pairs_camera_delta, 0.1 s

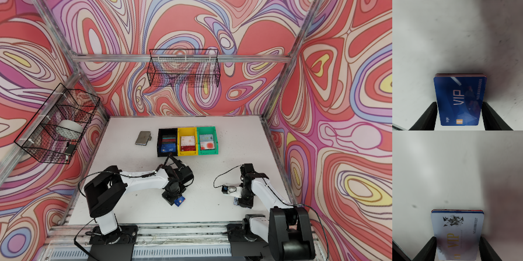R 237 355 860, 0 64 77, 27 -74 61, 53. L -105 340 870, 0 64 77, 63 -60 49, 53. Camera 908, 0 -63 -77

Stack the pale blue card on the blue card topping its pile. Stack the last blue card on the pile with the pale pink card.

R: position x=+0 y=+0 z=+0 grip=-1 | L: position x=+0 y=+0 z=+0 rotation rx=+0.0 ry=+0.0 rz=-0.1 grip=-1
